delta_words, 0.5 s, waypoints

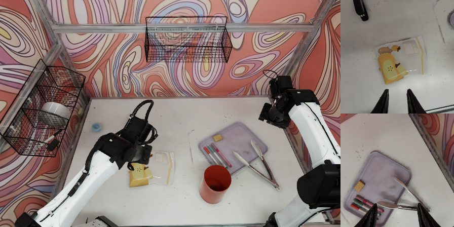R 406 649 494, 21 91 36, 87 -1 -49, 56. L -115 670 362, 6 89 44, 97 4 -22, 27. Camera 890, -1 77 64, 100 1 0

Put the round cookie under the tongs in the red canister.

R up 1 away 1 tipaway 0 close 1 L left 14 up 10 away 2 tipaway 2 cw 1 tipright 2 open 1
